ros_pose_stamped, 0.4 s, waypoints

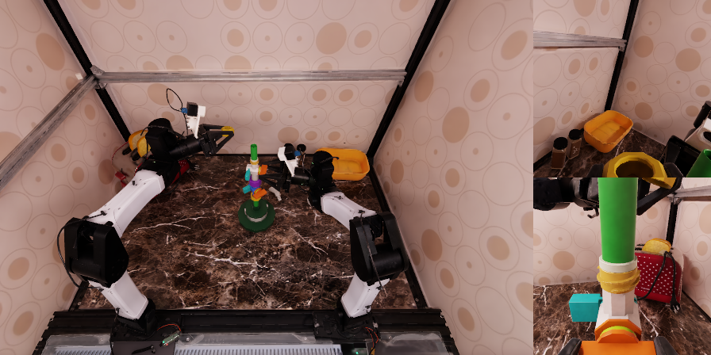R 390 -54 288, 19 98 2, 98 -19 0, 46. L 450 59 400, 44 -90 6, -87 -41 27, 35. Camera -131 -52 878, 64 -1 -77, -1 -100 1
right_pose: {position: {x: 0.3904, y: -0.0543, z: 0.2882}, orientation: {x: -0.538, y: -0.447, z: -0.552, w: 0.454}}
right_gripper: {position: 0.0455}
left_pose: {position: {x: 0.4497, y: 0.0594, z: 0.3997}, orientation: {x: 0.624, y: -0.281, z: 0.561, w: 0.466}}
left_gripper: {position: 0.0355}

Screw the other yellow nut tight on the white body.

right_pose: {position: {x: 0.3908, y: -0.0550, z: 0.2884}, orientation: {x: -0.540, y: -0.445, z: -0.551, w: 0.455}}
right_gripper: {position: 0.0342}
left_pose: {position: {x: 0.4070, y: 0.0176, z: 0.4417}, orientation: {x: 0.494, y: -0.364, z: 0.605, w: 0.507}}
left_gripper: {position: 0.0244}
